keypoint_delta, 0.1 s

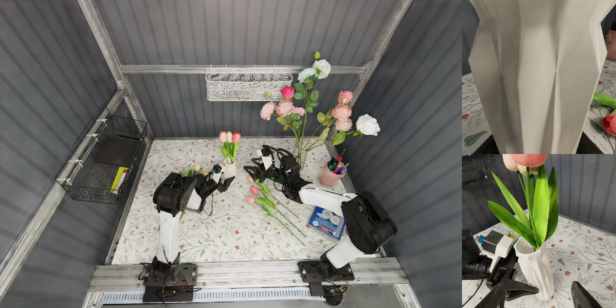R 86 675 498, -80 19 57, 60 19 78, 59. L -12 808 533, 75 10 65, 65 -2 -76, 61. Camera 887, 0 77 64, 100 0 0

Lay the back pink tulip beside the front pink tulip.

R494462528497420485486431501 L500500500496500504504500496
